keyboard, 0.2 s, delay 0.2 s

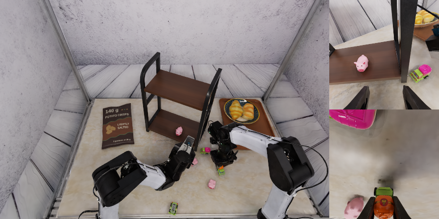R 264 851 409, 3 99 -12, 98 0 22, 24. L 102 791 475, 37 33 87, 89 16 -44, 47. Camera 893, 0 74 67, 100 0 0

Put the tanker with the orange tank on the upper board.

R> a8 r29 w12 i2 e10 j7 x11 L> d25 r32 s31 i4 e1 j4
